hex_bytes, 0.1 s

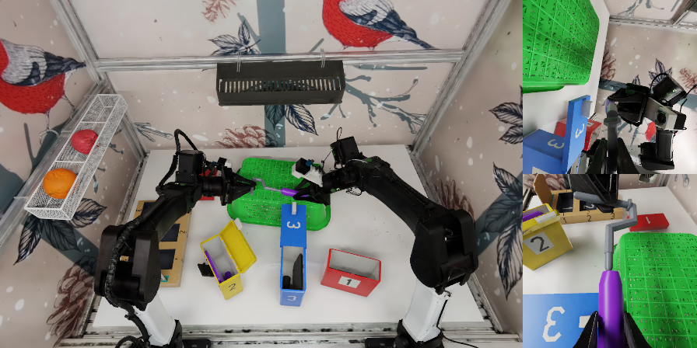R 89 700 493, -81 57 8, 11 1 99, 21. L -46 675 506, 94 26 21, 23 -96 18, 8. Camera 894, -2 78 63, 100 3 0

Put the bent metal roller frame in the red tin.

7FB8037FD800800800FFF7FC80C80281582980EFFF
